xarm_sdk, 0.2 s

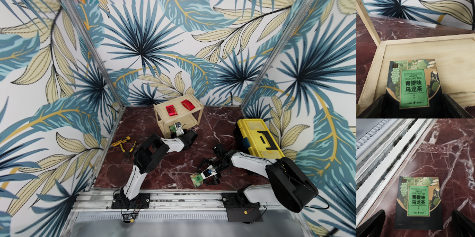R 121 -110 31, -29 68 -67, 89 45 7, 93. L 426 57 52, 83 35 -44, 38 -92 -1, 76. Camera -37 59 797, 62 -2 -78, -1 -100 2
right.set_servo_cartesian([120.6, -109.6, 31.1, 174.1, -47.4, 121.3])
right.set_gripper_position(844)
left.set_servo_cartesian([425.6, 56.5, 51.7, -178.2, -64.0, 20.8])
left.set_gripper_position(696)

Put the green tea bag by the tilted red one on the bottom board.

right.set_servo_cartesian([121.4, -107.3, 9.8, 177.0, -47.6, 118.4])
right.set_gripper_position(850)
left.set_servo_cartesian([445.6, 56.0, 42.6, -178.4, -63.0, 19.1])
left.set_gripper_position(652)
